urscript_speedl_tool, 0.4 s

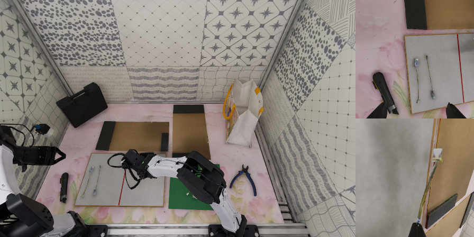R -138 849 432, -3 76 65, -5 -65 76, 1. L -479 667 352, 25 87 42, 97 -22 -11, 63. Camera 896, 0 77 63, 100 0 0

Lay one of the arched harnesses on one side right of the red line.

speedl(in_tool([0.005, -0.015, 0.023, 0.03, -0.04, -0.03]), a=5) # right
rq_move(255) # right
speedl(in_tool([0.000, 0.000, 0.000, 0.00, 0.00, 0.00]), a=5) # left
rq_move(87) # left
